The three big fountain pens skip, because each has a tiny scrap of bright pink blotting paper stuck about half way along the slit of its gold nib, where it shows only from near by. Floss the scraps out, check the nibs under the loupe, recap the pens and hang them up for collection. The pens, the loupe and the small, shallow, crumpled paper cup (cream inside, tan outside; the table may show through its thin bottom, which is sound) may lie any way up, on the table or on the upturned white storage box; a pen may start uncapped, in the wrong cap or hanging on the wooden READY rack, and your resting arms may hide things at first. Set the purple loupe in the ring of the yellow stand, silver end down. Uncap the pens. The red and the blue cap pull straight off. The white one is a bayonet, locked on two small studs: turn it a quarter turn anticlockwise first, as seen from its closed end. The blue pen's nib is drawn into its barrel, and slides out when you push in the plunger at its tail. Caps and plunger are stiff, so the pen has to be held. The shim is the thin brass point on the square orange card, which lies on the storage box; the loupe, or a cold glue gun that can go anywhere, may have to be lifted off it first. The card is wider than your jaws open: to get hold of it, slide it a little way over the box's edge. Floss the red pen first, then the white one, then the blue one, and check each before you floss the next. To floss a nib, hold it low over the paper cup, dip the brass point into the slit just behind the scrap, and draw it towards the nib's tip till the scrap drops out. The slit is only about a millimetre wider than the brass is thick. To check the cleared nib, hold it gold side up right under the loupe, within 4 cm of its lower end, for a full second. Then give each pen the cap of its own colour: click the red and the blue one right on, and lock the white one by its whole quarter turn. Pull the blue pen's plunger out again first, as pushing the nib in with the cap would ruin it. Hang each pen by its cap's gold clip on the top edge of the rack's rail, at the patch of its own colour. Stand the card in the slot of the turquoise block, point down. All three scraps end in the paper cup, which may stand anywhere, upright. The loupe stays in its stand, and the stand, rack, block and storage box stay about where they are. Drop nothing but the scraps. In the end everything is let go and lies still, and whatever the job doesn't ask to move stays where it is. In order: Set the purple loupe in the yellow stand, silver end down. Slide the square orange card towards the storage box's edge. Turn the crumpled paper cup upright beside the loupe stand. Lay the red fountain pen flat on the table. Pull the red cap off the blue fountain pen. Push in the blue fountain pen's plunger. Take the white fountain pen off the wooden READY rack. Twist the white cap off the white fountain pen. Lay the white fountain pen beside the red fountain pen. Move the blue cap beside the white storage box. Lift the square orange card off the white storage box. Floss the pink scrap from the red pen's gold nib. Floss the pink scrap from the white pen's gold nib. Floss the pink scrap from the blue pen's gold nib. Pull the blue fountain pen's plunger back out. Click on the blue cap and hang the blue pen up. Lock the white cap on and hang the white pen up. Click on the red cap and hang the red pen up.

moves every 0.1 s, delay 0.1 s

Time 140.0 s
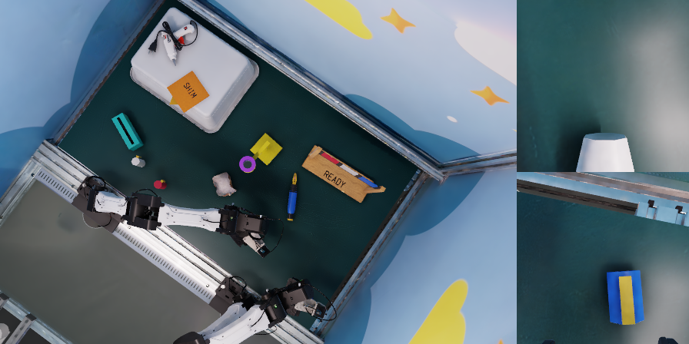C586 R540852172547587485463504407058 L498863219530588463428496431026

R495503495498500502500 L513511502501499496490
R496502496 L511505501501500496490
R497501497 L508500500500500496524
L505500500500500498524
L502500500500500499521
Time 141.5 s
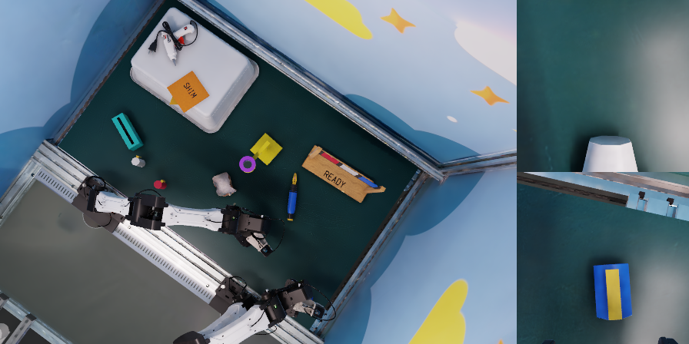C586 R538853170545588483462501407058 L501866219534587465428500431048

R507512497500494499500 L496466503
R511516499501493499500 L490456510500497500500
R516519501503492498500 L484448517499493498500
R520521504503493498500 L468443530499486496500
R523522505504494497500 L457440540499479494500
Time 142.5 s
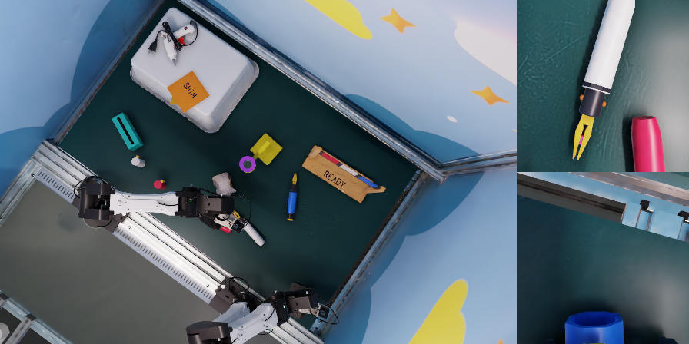C586 R544866165545588482467498406058 L474845240542588477453500412048

R503503506503497499500 L462460540499475492500
R502503506503498500500 L459461542499475492500
R502502506503498501500 L451464545499473493500
R501502506502498501500 L444464548499472494500
R499502504 L442464548499472495500
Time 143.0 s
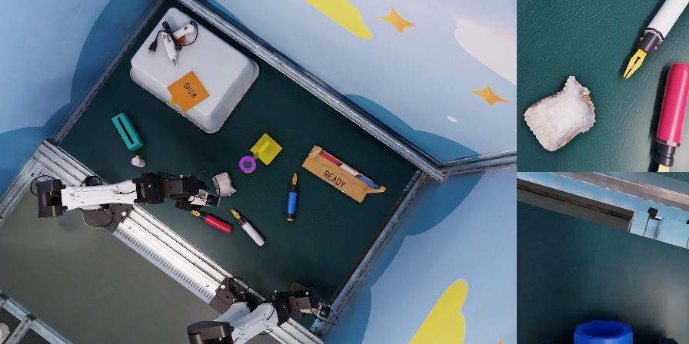C586 R545866166547587484468500405058 L455830259555583495487503401048

R499502504 L441467547498472496500
R499502503 L439471545498473497500
R499502502 L437475543498474497500
R498502502 L437476541498475497500
R498502502 L448481530498480498500
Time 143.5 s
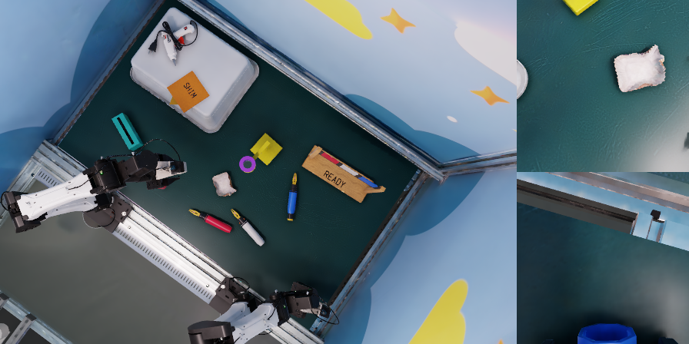C586 R546866166547587484468500405058 L433817280559579517524503403048

R498502501 L460486519497486499500
R497502501501500501460 L478491505498494499500
R497502501501500501460 L490491498
R497502501501500501461 L497488495501501496500
R497502501501500501474 L499487496501501496500
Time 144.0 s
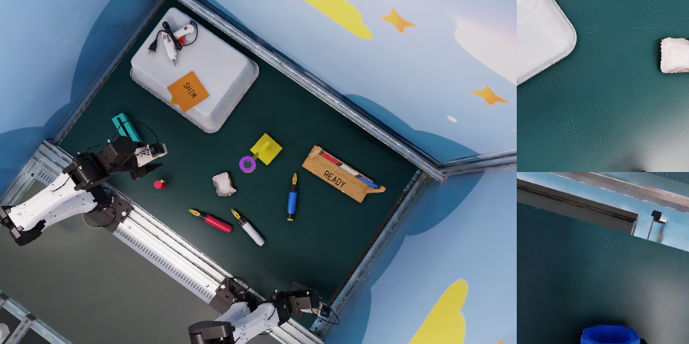C586 R546866166547587484468500405027 L423816286554581522537501407048

R497502501501500501474 L499487496502501495500
R497502501501500501474 L500487497502501495500
R497502501 L500488498502501496500
R497502501 L501492499
R497502501 L501497500
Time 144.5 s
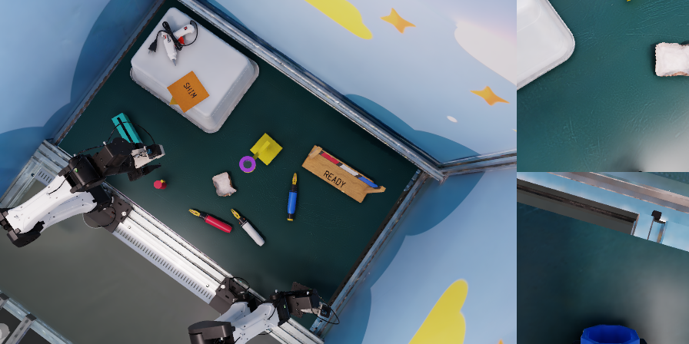C586 R546866166547587484468500405027 L423814285557579523536501407048

R497502501
R498502501
R498502500
R498502500
R498502500
R498501500
R498501500
R498501500
R498501501
R498501501
R498494500 L494494497500499499500
R498487500 L488487494501499498500
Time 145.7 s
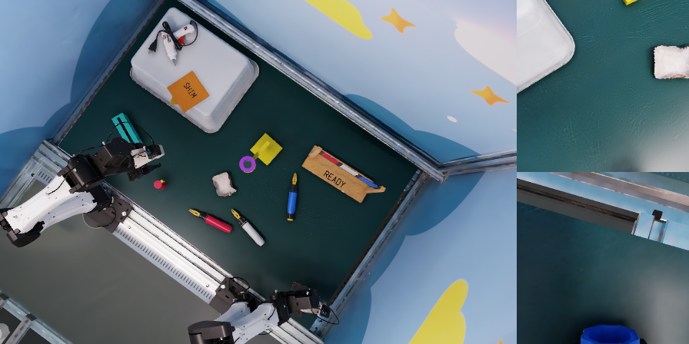C586 R546866166547587485468501405027 L423813285558578523536501407048

R496472504500498501490 L477472489502499495500
R497458506499498500490 L470459485502498493500
R494446519497494497490 L473463486502499494500
R491440530497491495490 L480476486500500497500
R480443538496488495490 L489495491
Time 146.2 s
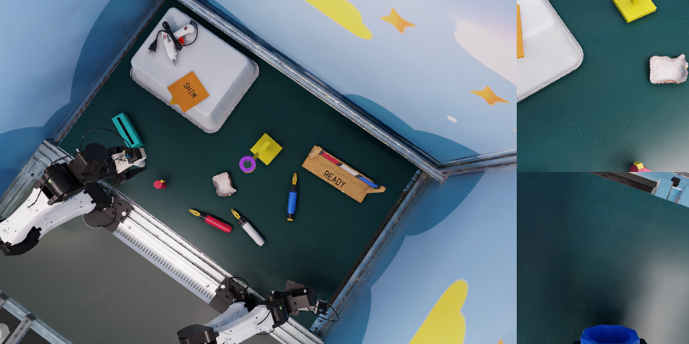C586 R539858174540591494477504403027 L415800282564572528539502408048

R475446536495490495490 L495502495497501502500
R474446536495491492490 L498502498
R477445536496493489490
R478449540497493486490
R480454543500493485490
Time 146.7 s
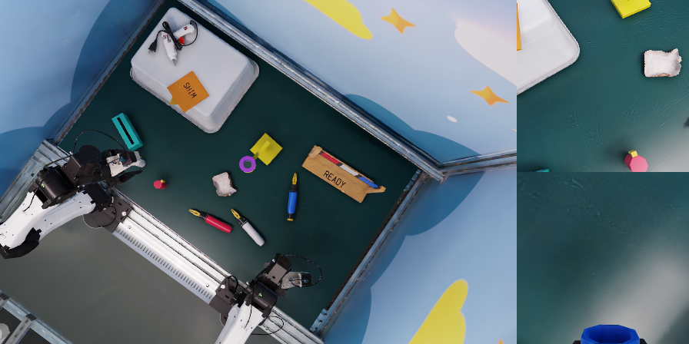C586 R521842194536593504506502400027 L413800279563573527538501407048

R479465550502492485490
R479472557505491485490
R477476565508489486490
R476477571511487487490
R474478577513485488490
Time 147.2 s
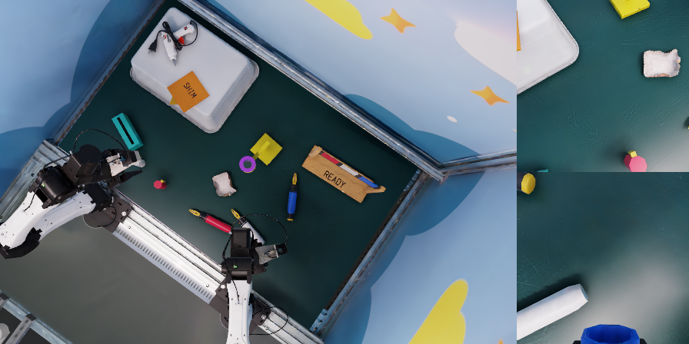C586 R502838213537593505531493405027 L413800280563573526538500407048

R471478582514483489490
R469478585515482491490
R467478587515480491490
R466478587515479492490
R463478587514477492490
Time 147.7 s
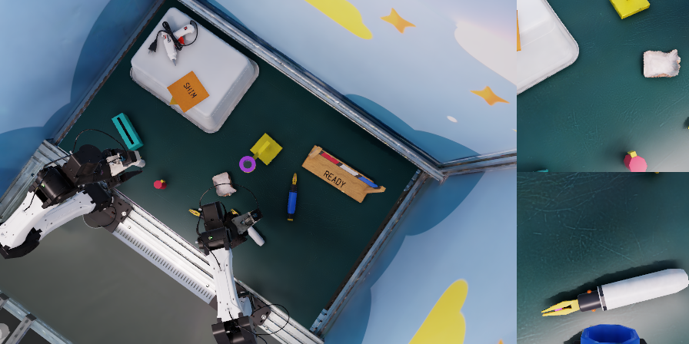C586 R487838235535592515551495414027 L413800280563573526538500407048

R459484591514475493490
R454489595513473494490
R456500590512474495490
R458508584512476496490
R461513578512478496490
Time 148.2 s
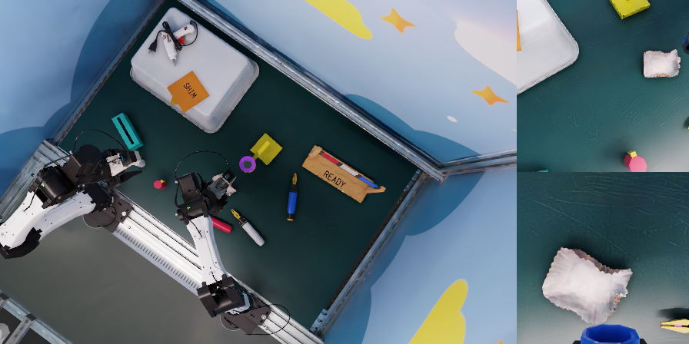C586 R468844264528592527575497434027 L413800280563573526538500407048

R461514578513478496490
R459514580515478497490
R459513579515478497490
R466511570515482497490
R473509560515485496490
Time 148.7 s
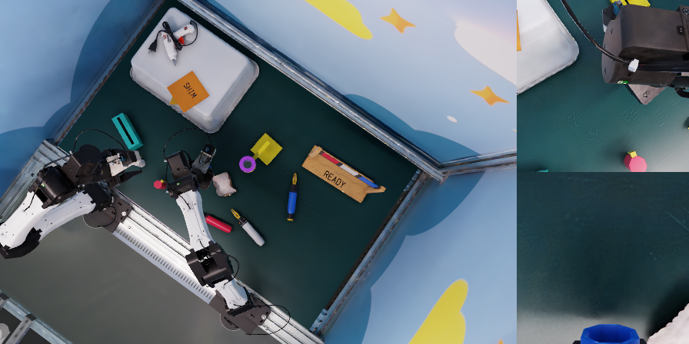C586 R454858283519593533588498453027 L413800280563573526538500407048

R484506544514491496490
R491503536514494496490
R495498531514497497490
R496496529514498497490
R498496525513499496490
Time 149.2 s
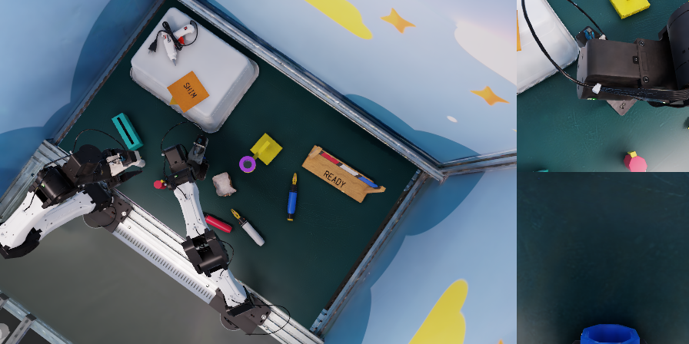C586 R449866290515592537592500461027 L413800280563573526538500407048

R500495523512499496490
R500495521510499495490
R501495519510499495490
R501495519509499495490
R501495519509499495490
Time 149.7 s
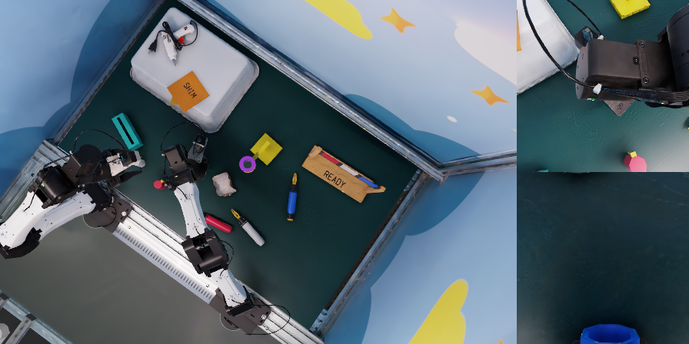C586 R449866291514591539593502462027 L413800280563573526538500407048

R502495517508500495490
R502495514507501496490
R502495511505501497524
R502495508504501498524
R502495505502501499521
